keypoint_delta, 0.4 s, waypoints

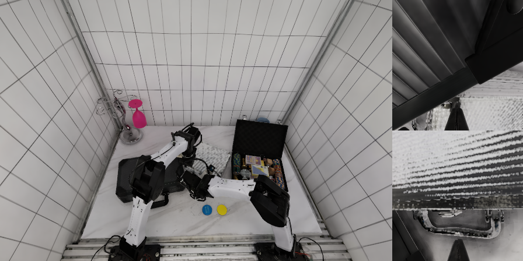R 32 833 403, 1 81 58, 81 34 -47, 0. L -16 798 506, 10 99 14, 28 -16 95, 0. Camera 877, 2 73 68, 100 -2 0

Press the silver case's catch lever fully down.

R540446481443474535557522469 L498504496496504484496501484
